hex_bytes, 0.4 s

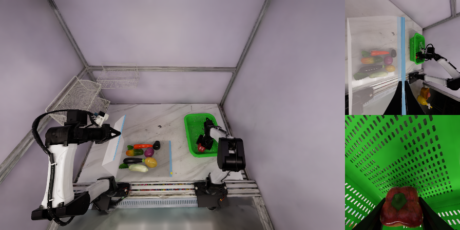R 238 873 402, -11 99 3, 89 11 -44, 59. L -272 561 322, 59 68 43, 75 -67 3, 3. Camera 911, 1 78 63, 100 -2 0

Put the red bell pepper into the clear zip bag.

7F37DC6A07FC7F7801683800800800800800800FFF
